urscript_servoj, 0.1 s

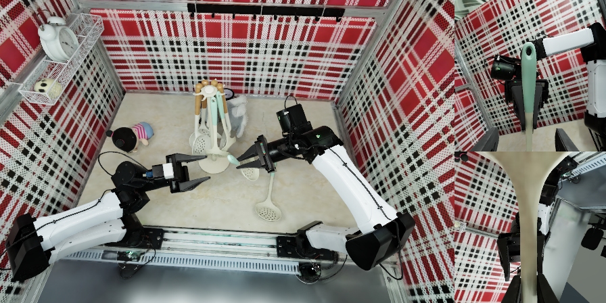R joints 29 68 72 -60 -61 105, 150 -56 315, -18 90 -39, -88 -33 -35, 13. L joints -48 42 19 46 34 11, 112 43 343, 10 -94 34, -89 -23 -39, 54. Camera -196 -35 885, 56 3 -83, 6 -100 1
servoj([0.5086, 1.1896, 1.2628, -1.0549, -1.0673, 1.8270]) # right
rq_move(220) # right
servoj([-0.8327, 0.7265, 0.3325, 0.8107, 0.5908, 0.1885]) # left
rq_move(109) # left

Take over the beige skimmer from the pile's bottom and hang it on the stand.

servoj([0.5086, 1.1896, 1.2620, -1.0549, -1.0673, 1.8270]) # right
rq_move(255) # right
servoj([-0.8234, 0.7252, 0.3319, 0.8197, 0.6080, 0.1836]) # left
rq_move(106) # left
